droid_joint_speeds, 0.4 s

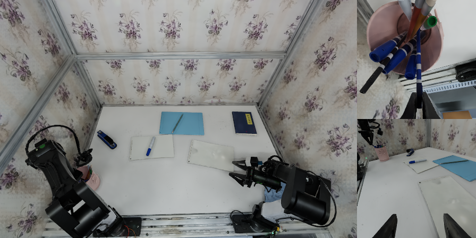R joints -28 84 27 -48 -81 -98, 210 -226 112, 43 89 -14, 89 -44 -9, 60. L joints 45 79 70 -80 -8 68, 137 479 154, -9 11 -99, -39 -92 -7, 5. Camera -129 56 882, 65 -3 -76, -3 -100 2

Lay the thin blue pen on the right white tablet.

[0.00, 0.00, 0.00, 0.00, 0.00, 0.00, 0.33, -0.01, 0.00, 0.00, -0.01, -0.01, 0.01, 0.99]
